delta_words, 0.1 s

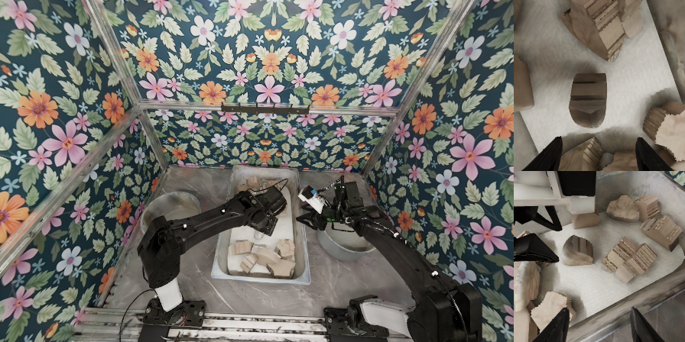R 178 648 403, -69 62 37, 49 2 87, 52. L 31 706 390, 14 93 33, 90 2 -44, 63. Camera 865, 1 72 69, 100 -1 0

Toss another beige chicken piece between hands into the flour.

R tipaway 0 open 1 L left 7 down 1 away 4 ccw 1 tipleft 1 open 1
